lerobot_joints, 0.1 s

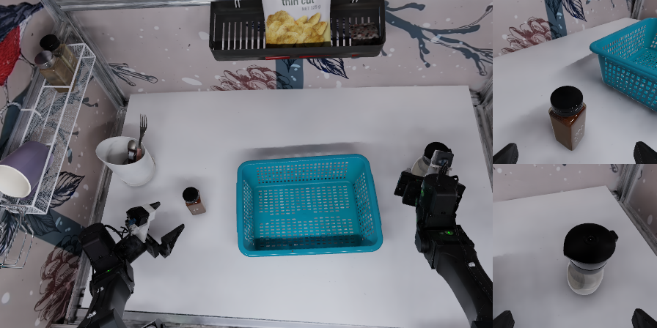R joints 3 82 44 6 16 8, 415 -327 148, 82 -22 -52, -25 -97 1, 86. L joints 33 74 22 17 65 34, 301 312 130, 76 -59 -26, -62 -79 -2, 86. Camera -1 -2 1057, 44 12 -89, 6 -99 -10
{"right_j1.pos": 3.5, "right_j2.pos": 81.9, "right_j3.pos": 44.3, "right_j4.pos": 6.0, "right_j5.pos": 16.1, "right_j6.pos": 8.5, "right_grip.pos": 100, "left_j1.pos": 32.6, "left_j2.pos": 73.6, "left_j3.pos": 21.9, "left_j4.pos": 16.6, "left_j5.pos": 65.0, "left_j6.pos": 33.9, "left_grip.pos": 99}

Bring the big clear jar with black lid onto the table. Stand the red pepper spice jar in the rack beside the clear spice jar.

{"right_j1.pos": 1.2, "right_j2.pos": 82.0, "right_j3.pos": 44.2, "right_j4.pos": 8.5, "right_j5.pos": 13.2, "right_j6.pos": 6.7, "right_grip.pos": 100, "left_j1.pos": 32.8, "left_j2.pos": 73.7, "left_j3.pos": 22.5, "left_j4.pos": 15.1, "left_j5.pos": 66.8, "left_j6.pos": 34.5, "left_grip.pos": 100}
